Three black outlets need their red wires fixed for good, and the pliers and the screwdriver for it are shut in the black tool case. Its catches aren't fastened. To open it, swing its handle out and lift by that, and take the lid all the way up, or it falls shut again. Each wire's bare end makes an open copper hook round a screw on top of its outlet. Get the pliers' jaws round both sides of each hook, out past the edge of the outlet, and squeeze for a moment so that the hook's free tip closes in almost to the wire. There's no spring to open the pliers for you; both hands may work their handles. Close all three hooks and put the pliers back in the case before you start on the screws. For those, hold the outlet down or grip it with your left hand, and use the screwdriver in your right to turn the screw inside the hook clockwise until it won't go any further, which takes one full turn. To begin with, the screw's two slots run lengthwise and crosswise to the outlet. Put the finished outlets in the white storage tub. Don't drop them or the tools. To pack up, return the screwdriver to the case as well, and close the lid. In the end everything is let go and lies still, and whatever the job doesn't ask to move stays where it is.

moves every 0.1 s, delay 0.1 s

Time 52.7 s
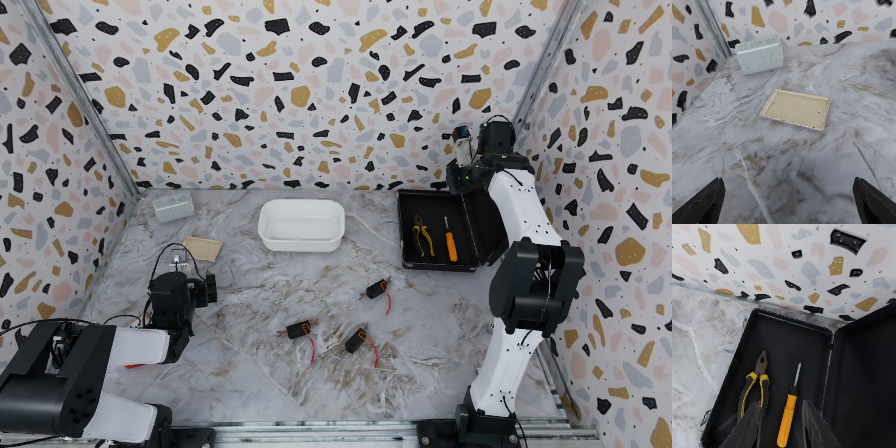C548 R581658427495573568598490519028 L414692377478541589598511519094

R493533493498505502500
R493534493498505502500
R493535493497505502500
R494535494497505502500
R494535494497505502500
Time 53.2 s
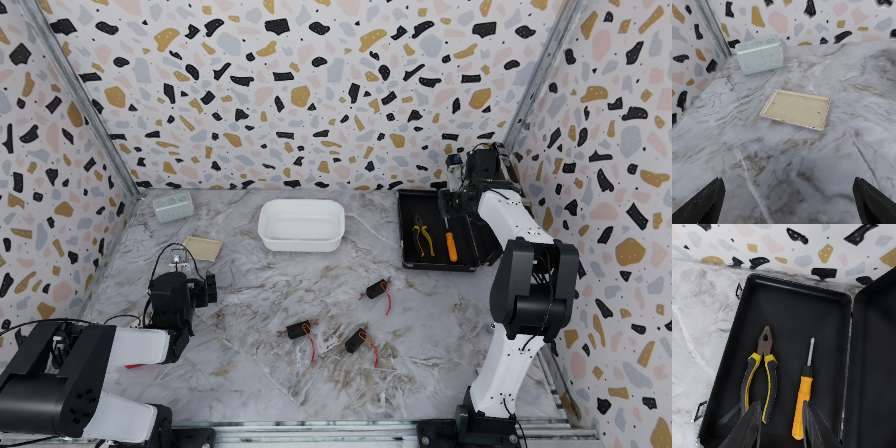C548 R580674422497578562599494512028 L414692377478541589598511519094

R494535494497505502500
R494525496498503502500
R495522498498503501500
R495521499498502501500
R495524497497502501500
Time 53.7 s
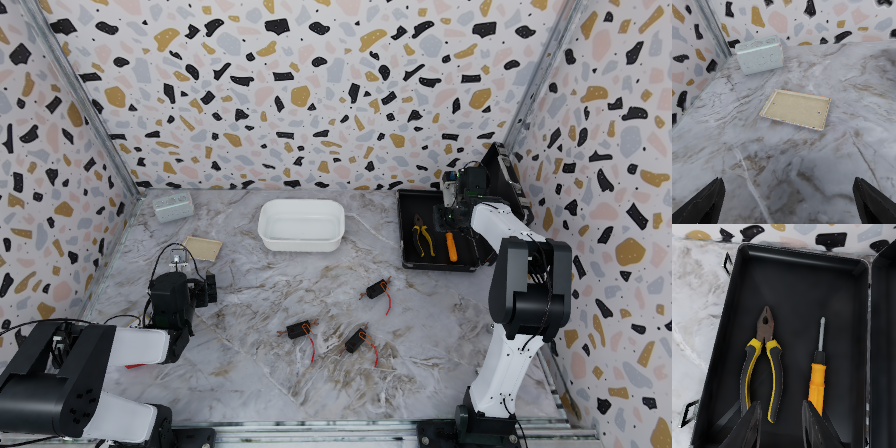C548 R579684419499580560600497507028 L414692377478541589598511519094

R494525496496502501500
R495524496496501501500
R495523497496501501500
R495523497496500501500
R495524497495500500500
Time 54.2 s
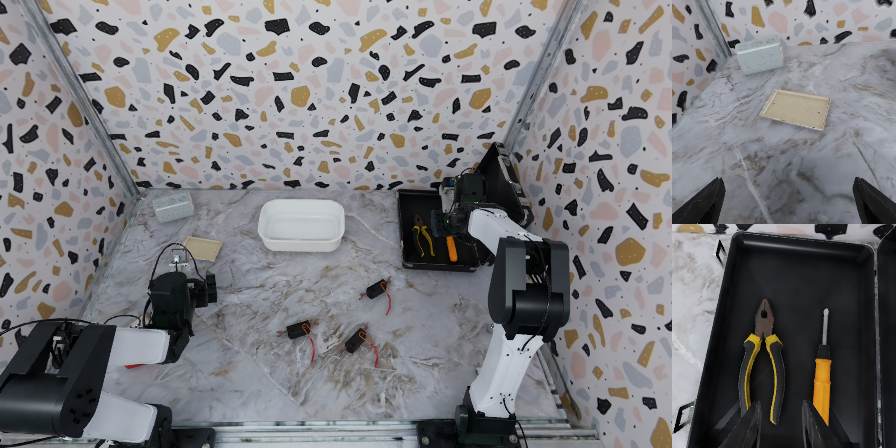C548 R579688418499581559600498504028 L414692377478541589598511519094

R495525497495500500500
R494526496494500500500
R495526496494500500500
R495524496494499500500
R495521497495499500500
